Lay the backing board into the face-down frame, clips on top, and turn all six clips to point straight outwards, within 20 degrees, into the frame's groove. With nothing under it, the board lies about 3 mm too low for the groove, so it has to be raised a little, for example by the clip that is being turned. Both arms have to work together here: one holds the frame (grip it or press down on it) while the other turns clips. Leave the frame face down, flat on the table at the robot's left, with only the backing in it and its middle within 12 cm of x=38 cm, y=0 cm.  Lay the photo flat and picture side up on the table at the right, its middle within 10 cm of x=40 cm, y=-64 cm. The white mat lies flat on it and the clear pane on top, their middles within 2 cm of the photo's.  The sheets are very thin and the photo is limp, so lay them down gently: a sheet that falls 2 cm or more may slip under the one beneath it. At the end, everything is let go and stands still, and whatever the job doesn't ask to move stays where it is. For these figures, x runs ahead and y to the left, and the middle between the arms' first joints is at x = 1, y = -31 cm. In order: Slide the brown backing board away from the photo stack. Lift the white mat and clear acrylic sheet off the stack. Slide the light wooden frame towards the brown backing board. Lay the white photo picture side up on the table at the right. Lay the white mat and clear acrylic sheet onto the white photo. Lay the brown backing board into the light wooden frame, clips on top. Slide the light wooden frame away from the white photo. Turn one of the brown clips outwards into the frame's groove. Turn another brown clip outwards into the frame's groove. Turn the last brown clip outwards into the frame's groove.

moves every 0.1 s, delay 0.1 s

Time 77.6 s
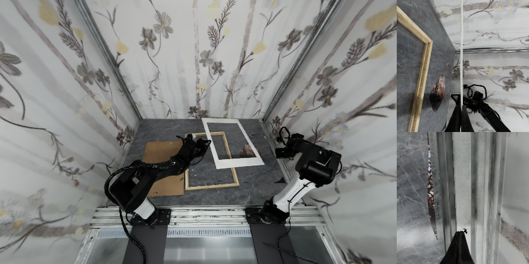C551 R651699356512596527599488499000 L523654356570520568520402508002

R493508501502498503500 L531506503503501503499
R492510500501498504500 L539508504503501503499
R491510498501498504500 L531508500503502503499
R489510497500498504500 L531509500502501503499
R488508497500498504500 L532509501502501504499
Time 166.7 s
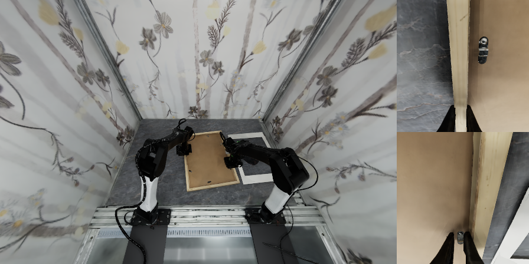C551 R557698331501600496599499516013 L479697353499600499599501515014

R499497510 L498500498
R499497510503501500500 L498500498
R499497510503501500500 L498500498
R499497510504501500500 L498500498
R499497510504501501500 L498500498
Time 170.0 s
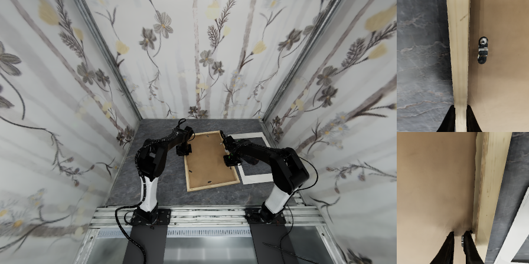C551 R556697334499600499599501515013 L479696353500600498599501516014

R503501498 L499503500
R502500499 L499503500
R501500498 L499502500
L499502500
hold
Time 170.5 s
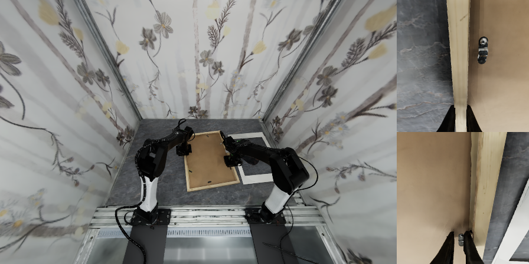C551 R557697334500600499599500515013 L479697353500600498599501516014

hold
hold
hold
R500502500
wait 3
R499508500
R499509500
R500510500500500500488
R500510499499500499488
R498509498498500500495
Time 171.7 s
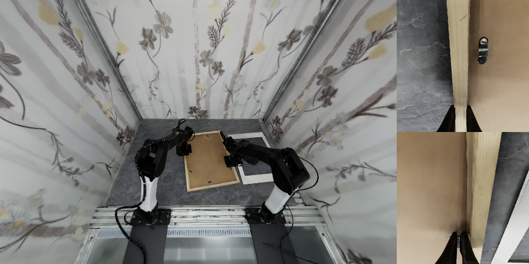C551 R558697334501600501599499515003 L479697353500600498599500516014

R499511497
R499510497
R499510497
R499511497
R499511498
R499510497
R499510497497500500500
R500500500500500500500
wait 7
R499500501
R499499501
R499499501500500500514
R499499501500500500514
R499499501500500500511
hold
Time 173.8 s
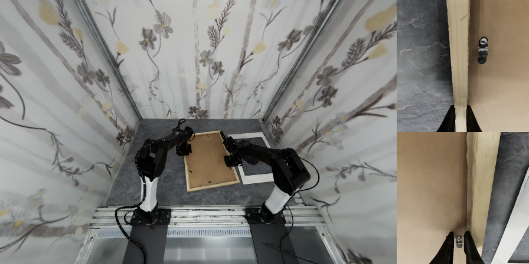C551 R558697334501600501599499515014 L479697353500600498599500516014

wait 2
R500499500
R500499499
R500500500
R500501500
R500503500
R500504500
R500504500
R500503500
R500502500
R500502499
R500502499
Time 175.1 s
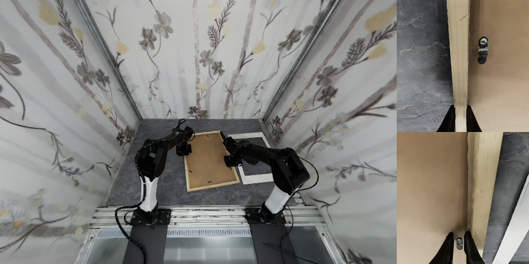C551 R557698334501600501599499515014 L479697353500600498599500516014

R500502499
R501502498
R501502498
R501502497
R501502497
R501500497
R501497497
R501497497
R501497498
R500498498
R500499498
R500499498
R500500498
R500501498
R501501498
R501501498
R501501497
R501501497
R501501497
R501501497
R501501497
R501501497
R501501497
R501501497500500500486
R501501497500500500486
R500501496499500500493
R500501496499500500493
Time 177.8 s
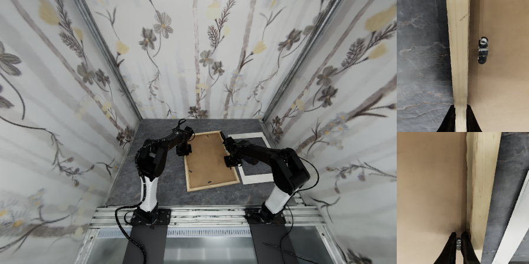C551 R558698334501600502599498515008 L479697353500600498599500516014

R500501497499500500493
R500501497
R500501497
R500501497
R500501497
R500500500
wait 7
R499498501500492500493
R498496501500484500493
R498496501501475500493
R498496501501468500493
R499496501500474500493
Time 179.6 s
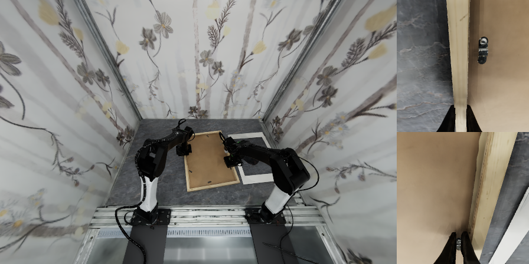C551 R558698334501600502596498527008 L479697353500600498599500516014

R499496501501482500493
R499496501501490501493
R499496501501494501493
R499496501500496501493
R499496501500497501493
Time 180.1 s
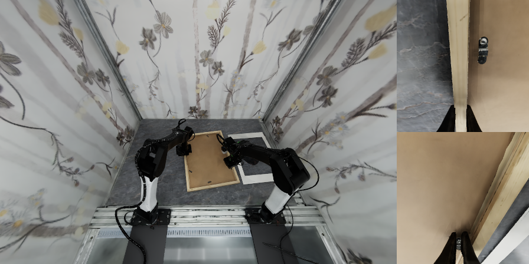C551 R557698334501600502590498543008 L479697353500600498599500516014

R499496501
R499496501
R499496501
R499496501
R499496501
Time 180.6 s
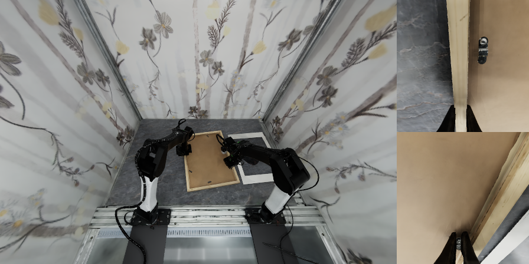C551 R557698334501600502589498546008 L479697353500600498599500516014

R499497501
R499497501
R499497501
R499497501
R499497501
R499497501
R499498501
R498498501
R498498501
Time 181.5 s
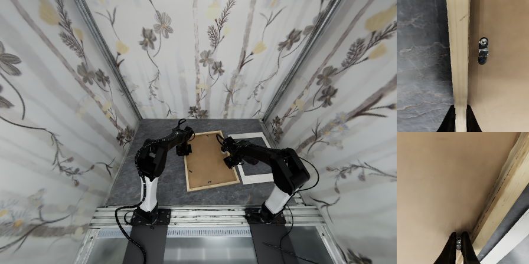C551 R557697334501600501589499546008 L479697353500600498599500516014

R499498501
R499499501
R499499502
R498500502
R498500502
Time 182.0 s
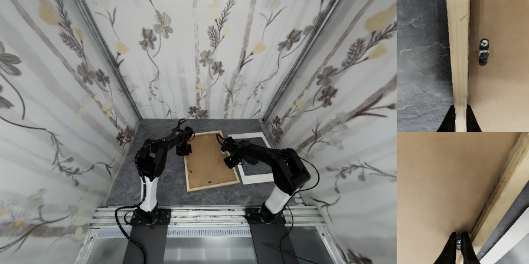C551 R557697334501600501589499546008 L479697353500600498599500516014

R498500502
R499500503
R499500503502493500493
R499500502501485500493
R499500501501478500493
R500500501501474500493
R500500501501472500493
R500500501501471500493
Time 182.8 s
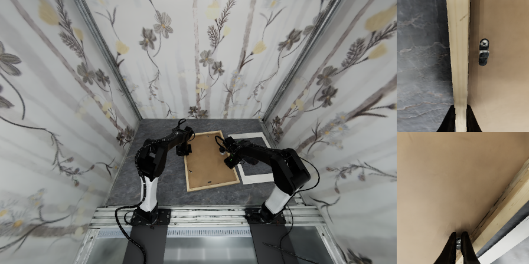C551 R557697334501600501579499561008 L479697353500600498599500516014

R500500501501466500493
R500500501501462500493
R500501501501458500493
R500501501501456500493
R500501501500455500493
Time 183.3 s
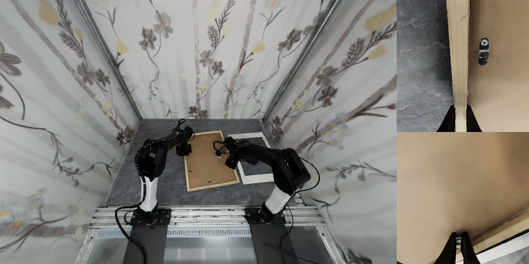C551 R557697334500600500548500588008 L479697353500600498599500516014

R501501501500455500493
R501501501500454500493
R500501501500454501493
R500501502500466501493
R499501502501479501493
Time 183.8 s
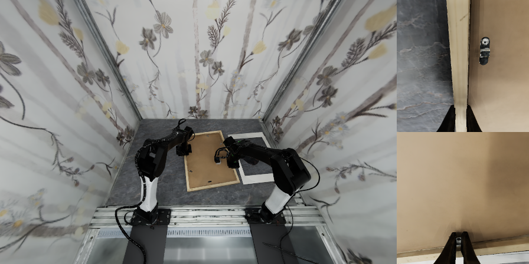C551 R557697334499600500498500600008 L479697353500600498599500516014

R500501503501489501493
R500501503501494500493
R500501502500496500493
R500501502
R500501503
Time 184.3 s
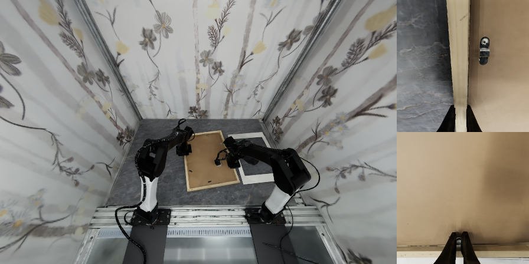C551 R557697334499600499485501599008 L479697353500600498599500516014

R500501503
R500500503
R500500502
R500501502
hold
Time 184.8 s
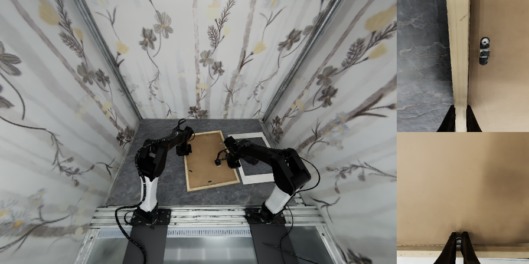C551 R557697334498600499484501599008 L479697353500600498599500516014

hold
R500501501500501500514
R500501500500501500511
R500501500500500500509
R504505494498500498500
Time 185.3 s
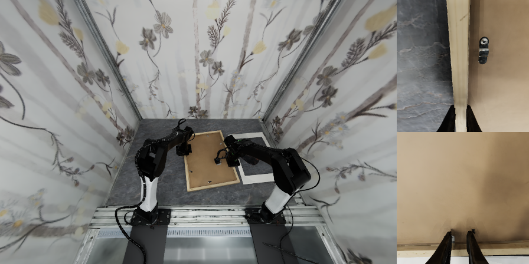C551 R555695337495600502484497599019 L479697353500600498599500516014

R507507490496500496500
R507506490497500496500
R506498491497502497500
R505489493497505497500
R500487506497520497500
R493485520499534498500
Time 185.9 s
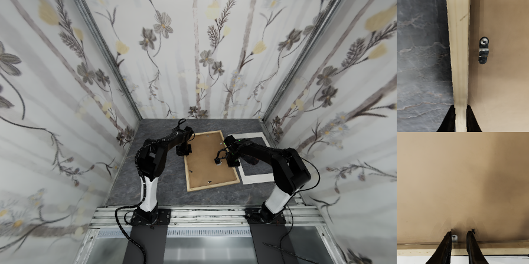C551 R556695335497600500487500599019 L479697353500600498599500516014

R487488533500547498500
R487495534498555497500
R489499532497559497500
R489498532497562497500
R491497531498563497500
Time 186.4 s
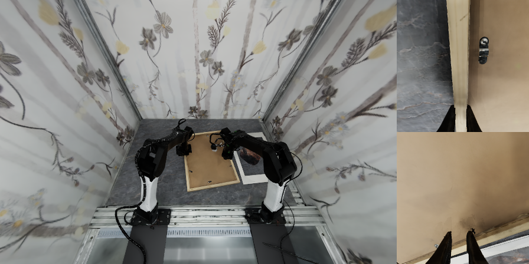C551 R550692348497600500542501591019 L479697353500600498599500516014

R492497532499563498500
R495499532499563498500
R498500532500564498500
R501501534500564498500
R504501534501564498500
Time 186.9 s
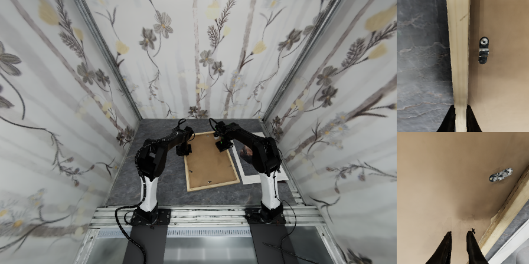C551 R545692362499600501592501539019 L479697353500600498599500516014

R504501534502564498500
R505502534502564498500
R504502534502564498500
R505503534502564498500
R506502521501547497500
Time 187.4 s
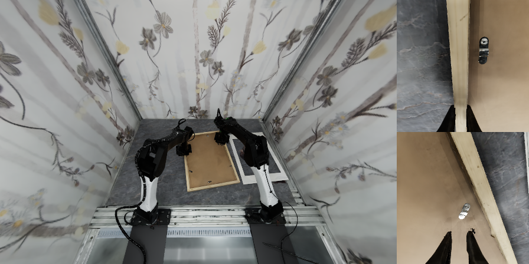C551 R544693377499600504593502465019 L479697353500600498599500516014

R508501507499529497500
R508500497498515496500
R506498499500508497500
R504498503502505497500
R504499504502503497500
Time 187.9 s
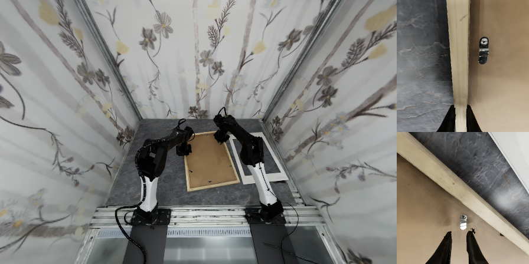C551 R545694379502600502578500438019 L479697353500600498599500516014

R503499504502501498500
R502500503
R501501502
hold
hold
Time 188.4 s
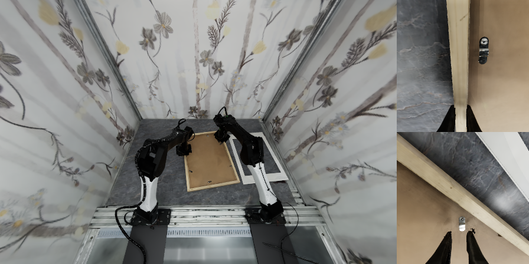C551 R546693380504600503577499436019 L479697353500600498599500516014

hold
hold
hold
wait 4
R504501502498500502500
R507502504496500503500
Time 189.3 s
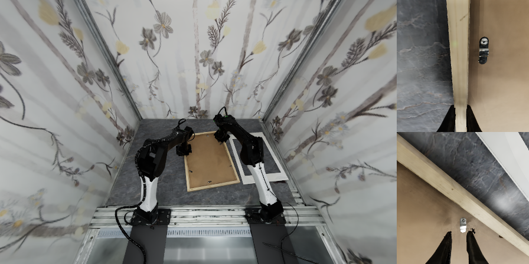C551 R546693381504600504577499436019 L479697353500600498599500516014

R508502504495500504500
R507501499495500503500
R503502494495499502500
R499503493496498502500
R497506494497498502500
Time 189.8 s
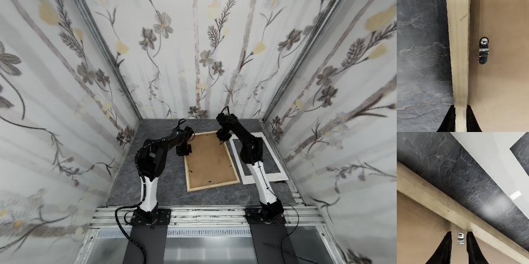C551 R549695384501600502576500434019 L479697353500600498599500516014

R497508494497498501500
R497508494497499501500
R498507494
R499506494
R499505494
